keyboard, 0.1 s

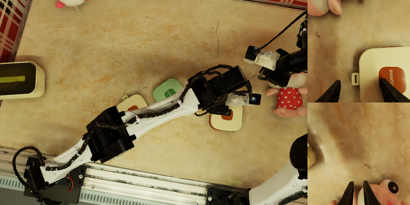R 367 672 219, -16 99 6, 44 2 90, 14. L 253 704 139, 58 81 3, -14 14 -98, 61. Camera 750, 0 98 18, 100 0 0

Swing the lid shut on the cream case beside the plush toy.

R> x1
